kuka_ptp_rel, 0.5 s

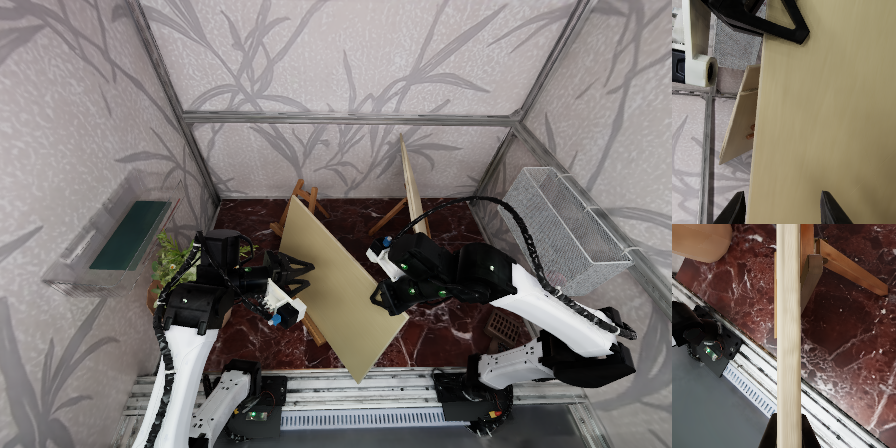R joints 67 79 97 -75 -1 37, 124 -16 309, 20 52 -83, 54 -77 -35, 8. L joints -8 48 69 -60 56 109, 158 140 351, 31 -88 -36, -36 24 -90, 41. Camera -144 94 876, 65 -3 -76, -2 -100 2

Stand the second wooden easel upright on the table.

R: PTP_REL {A1 -0.25, A2 -2.14, A3 -5.74, A4 4.17, A5 -0.68, A6 0.11}
R: GRIP(0.0)
L: PTP_REL {A1 0.00, A2 0.05, A3 0.00, A4 0.00, A5 0.00, A6 0.00}
L: GRIP(40.3)
